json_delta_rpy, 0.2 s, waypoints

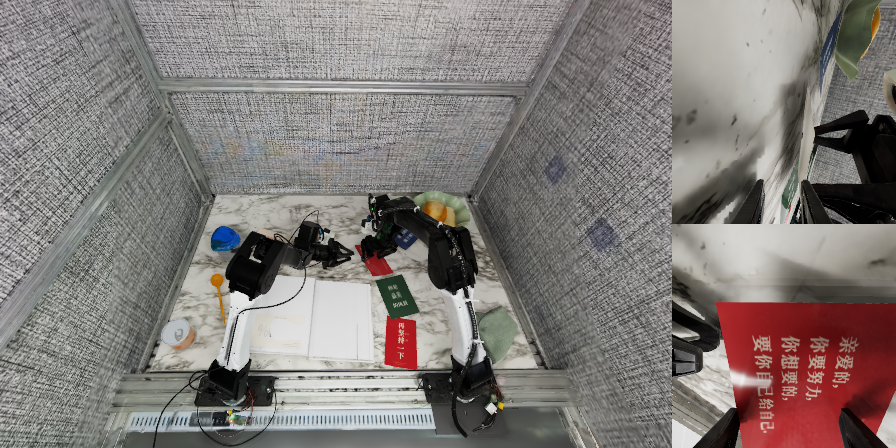R 405 -98 32, -11 29 -95, 36 -88 -31, 66. L 418 -17 24, 14 -91 -38, 15 -36 92, 25. Camera -141 52 868, 64 -2 -77, -2 -100 2

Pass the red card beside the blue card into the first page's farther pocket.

{"right": {"position": {"x": -3.9, "y": -4.5, "z": -12.4}, "rotation": {"roll": -0.7, "pitch": 2.4, "yaw": 0.2}, "grip": 0.66}, "left": {"position": {"x": 3.8, "y": 0.5, "z": 3.6}, "rotation": {"roll": 0.0, "pitch": -0.3, "yaw": 0.6}}}
